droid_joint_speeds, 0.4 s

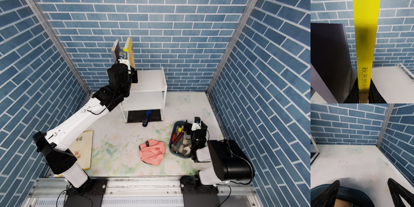R joints 1 89 9 69 12 -5, 349 -336 115, 96 -20 -19, -18 -98 13, 93. L joints -37 102 108 -11 -38 -1, 473 72 459, 100 1 -7, 1 -100 -3, 15. Camera -56 -58 802, 64 -1 -77, -1 -100 1

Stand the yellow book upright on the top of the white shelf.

[0.00, 0.00, 0.00, 0.00, 0.00, 0.00, 0.00, 0.00, 0.00, 0.00, -0.01, -0.01, -0.01, 1.00]
